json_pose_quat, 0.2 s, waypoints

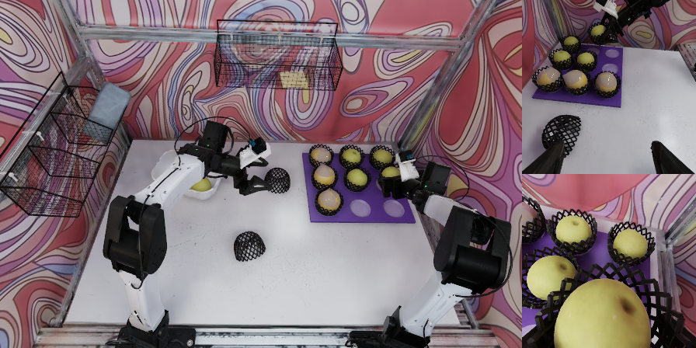R 480 -411 116, 82 9 -57, 20 -97 12, 89. L 398 29 226, 10 -89 -45, -99 -12 2, 79. Camera -121 54 886, 62 -2 -78, 1 -100 3
{"right": {"position": [0.480, -0.411, 0.116], "rotation": [0.008, 0.879, 0.116, 0.463], "gripper": 0.089}, "left": {"position": [0.398, 0.029, 0.226], "rotation": [0.354, 0.639, -0.563, 0.387], "gripper": 0.079}}

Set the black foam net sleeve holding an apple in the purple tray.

{"right": {"position": [0.505, -0.450, 0.116], "rotation": [0.059, 0.865, 0.049, 0.496], "gripper": 0.078}, "left": {"position": [0.399, 0.028, 0.223], "rotation": [0.357, 0.640, -0.561, 0.384], "gripper": 0.080}}
